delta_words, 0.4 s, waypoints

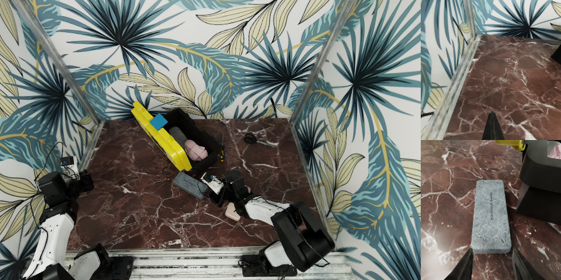R -8 847 366, -71 57 42, 51 0 86, 46. L -498 744 392, -15 48 86, 98 0 18, 0. Camera 925, 0 80 60, 100 0 0

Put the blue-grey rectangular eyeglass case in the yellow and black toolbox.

R left 9 down 13 away 5 tipaway 0 open 40 L right 0 tipaway 0
